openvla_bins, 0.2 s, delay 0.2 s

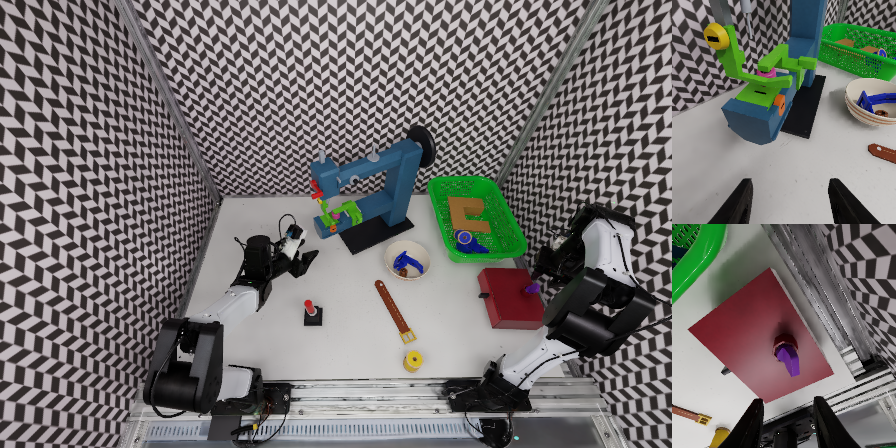R 564 152 787, 1 64 77, 84 42 -36, 40. L -83 71 861, 64 -33 70, 74 52 -42, 52. Camera 884, -2 -63 -78

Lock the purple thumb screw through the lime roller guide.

128 128 128 128 128 128 112 128 128 128 128 128 128 148
